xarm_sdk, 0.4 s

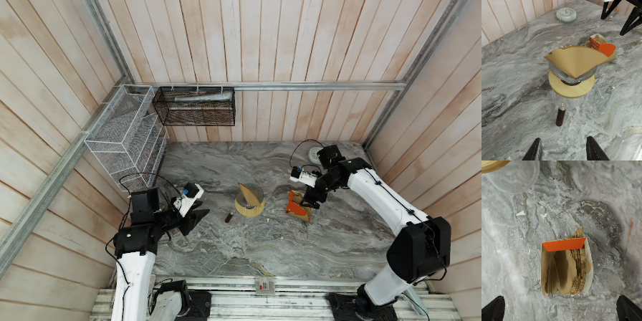R 349 -147 166, 16 39 -91, 91 -41 -2, 92. L 235 220 276, 57 -64 -52, -74 -67 1, 37. Camera -65 73 892, 62 4 -78, 2 -100 -3
right.set_servo_cartesian([349.1, -147.0, 166.4, -178.6, -24.8, 65.0])
right.set_gripper_position(843)
left.set_servo_cartesian([235.1, 220.3, 276.3, 179.2, -58.4, -47.4])
left.set_gripper_position(340)

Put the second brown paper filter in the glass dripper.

right.set_servo_cartesian([357.9, -142.0, 113.1, -179.8, -24.0, 65.0])
right.set_gripper_position(846)
left.set_servo_cartesian([235.1, 220.2, 276.5, 179.0, -58.4, -47.3])
left.set_gripper_position(347)
